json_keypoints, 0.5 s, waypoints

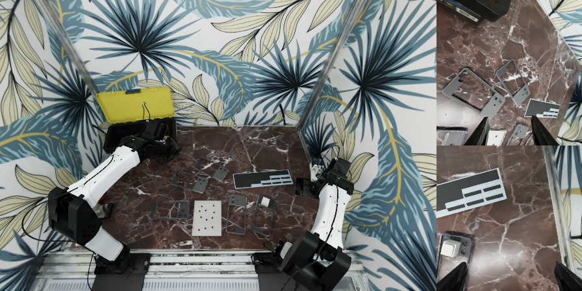R 235 -433 154, 41 -8 -91, -18 -98 1, 93. L 387 117 201, 47 -33 -82, 41 -74 53, 47. Camera -110 -61 878, 62 -1 -78, -1 -100 0
{"right": {"points": [186.4, -423.6, 262.9, 245.5, -377.6, 153.4, 225.2, -488.8, 154.2]}, "left": {"points": [330.4, 156.2, 299.0, 400.7, 92.2, 218.5, 373.1, 141.9, 182.8]}}

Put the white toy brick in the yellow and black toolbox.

{"right": {"points": [186.2, -423.8, 262.9, 245.5, -377.6, 153.6, 225.3, -488.8, 154.1]}, "left": {"points": [302.7, 36.7, 268.5, 321.5, -62.5, 195.2, 353.4, -10.1, 164.6]}}
